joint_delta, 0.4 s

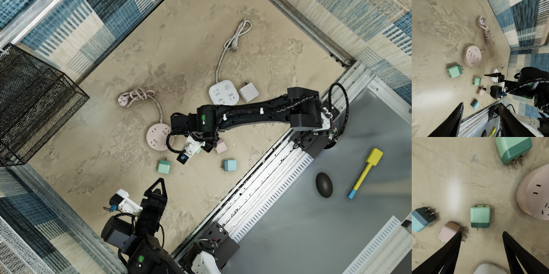R joints 47 120 95 -56 -11 -50, 277 36 64, -5 24 -97, 99 13 -1, 67. L joints 10 64 51 -51 46 -23, 257 226 188, 41 -65 -64, 19 -62 76, 57. Camera 212 63 1011, 6 -6 -100, -73 -68 0

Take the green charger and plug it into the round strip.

R512523460566503513500 L500500500500500500499
